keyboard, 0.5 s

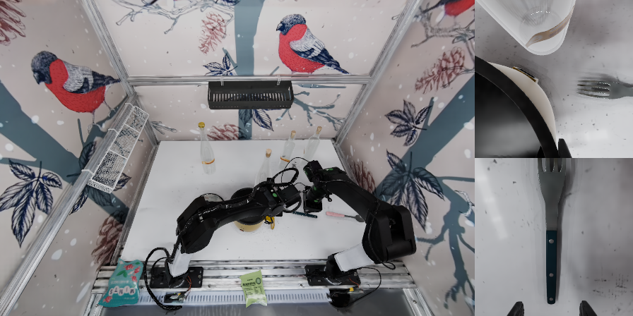R 306 793 380, -6 100 1, 20 0 98, 44. L 127 770 366, 3 91 42, 100 1 -10, 8. Camera 879, 0 77 64, 100 0 0

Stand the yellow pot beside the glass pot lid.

L> a1 f1 x8
